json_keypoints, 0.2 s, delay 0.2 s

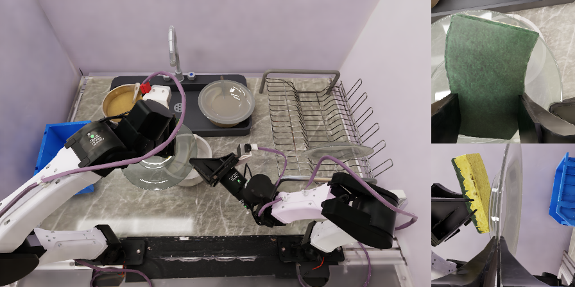R 200 41 239, 69 70 18, 14 12 -98, 4. L 236 130 294, 75 -12 -65, -15 -99 1, 53. Camera -121 9 860, 51 -3 -86, -2 -100 2
{"right": {"points": [117.1, -42.2, 216.5, 198.6, 40.0, 250.4, 201.9, 43.0, 226.7]}, "left": {"points": [145.8, 144.6, 372.3, 230.2, 94.3, 294.4, 241.1, 166.2, 293.8]}}

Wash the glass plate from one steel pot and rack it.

{"right": {"points": [116.2, -42.8, 219.1, 197.7, 39.4, 252.4, 200.5, 42.1, 232.8]}, "left": {"points": [143.6, 197.0, 363.5, 229.7, 159.7, 284.6, 237.3, 209.3, 285.4]}}
